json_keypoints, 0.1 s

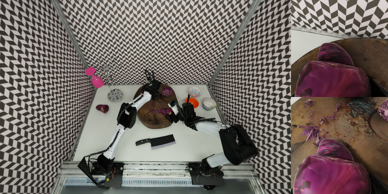R 352 -117 101, 58 56 -59, 70 -72 -1, 83. L 594 41 100, 77 19 -60, 22 -97 -2, 83. Camera -112 46 882, 62 2 -78, 1 -100 -2
{"right": {"points": [283.3, -184.2, 172.2, 316.4, -79.7, 101.2, 388.3, -153.9, 100.6]}, "left": {"points": [501.2, 17.7, 172.8, 605.6, -9.5, 99.2, 582.6, 91.1, 101.7]}}

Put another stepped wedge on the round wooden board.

{"right": {"points": [283.6, -184.1, 173.0, 319.8, -82.2, 103.2, 385.0, -148.2, 102.4]}, "left": {"points": [501.2, 17.4, 176.0, 605.1, -5.4, 103.6, 584.5, 85.3, 105.1]}}
